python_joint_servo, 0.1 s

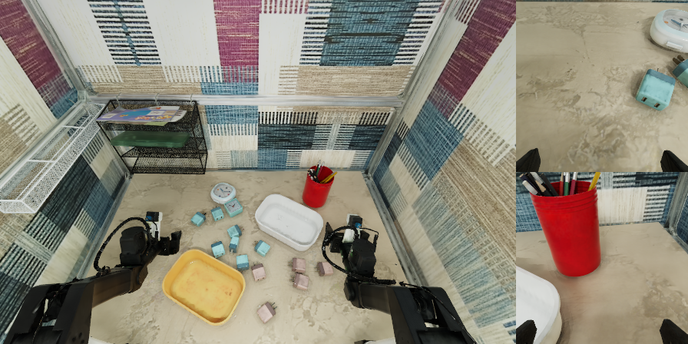R joints -1 86 17 55 2 3, 381 -324 108, 97 -7 -25, -8 -100 -4, 92. L joints 3 88 28 28 11 2, 391 294 65, 84 -14 -53, -13 -99 7, 92. Camera -44 -18 840, 69 -2 -73, -2 -100 1
right.servo_j([-0.024, 1.494, 0.303, 0.952, 0.037, 0.057])
right.gripper.move(0.092)
left.servo_j([0.060, 1.537, 0.494, 0.487, 0.185, 0.043])
left.gripper.move(0.092)

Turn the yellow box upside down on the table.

left.servo_j([0.057, 1.492, 0.509, 0.410, 0.187, 0.065])
left.gripper.move(0.053)
